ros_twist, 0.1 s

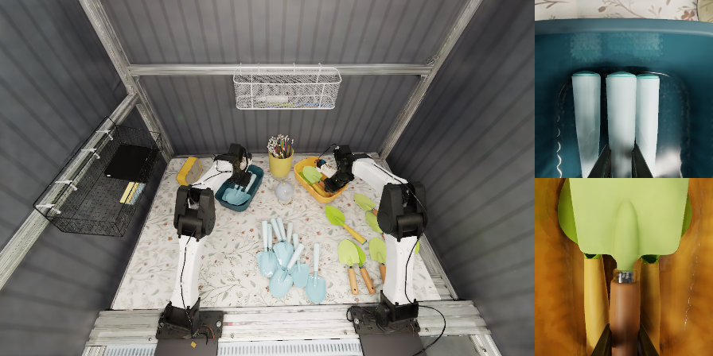R 493 -226 45, 23 16 -96, 54 -84 0, 23. L 549 164 38, 36 -16 -92, -40 -91 0, 19. Camera -49 60 799, 63 -1 -78, -2 -100 -1

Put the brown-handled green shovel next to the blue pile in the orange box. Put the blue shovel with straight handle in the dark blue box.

right_twist: {linear: {x: 0.000, y: 0.000, z: 0.000}, angular: {x: 0.00, y: 0.00, z: 0.00}}
right_gripper: {position: 0.035}
left_twist: {linear: {x: 0.000, y: 0.000, z: 0.000}, angular: {x: 0.00, y: 0.00, z: 0.00}}
left_gripper: {position: 0.033}
